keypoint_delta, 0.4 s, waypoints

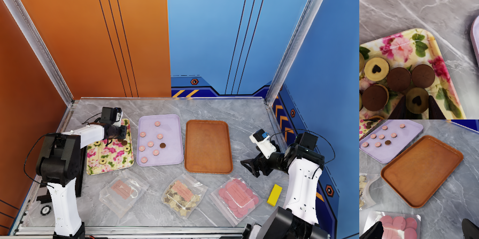R 268 689 401, -51 64 57, 75 1 66, 93. L -305 858 638, 5 82 57, 100 0 -9, 27. Camera 881, 0 77 64, 100 1 0

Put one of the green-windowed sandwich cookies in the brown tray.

R500500500497500497503500503 L500465499494504496503504495
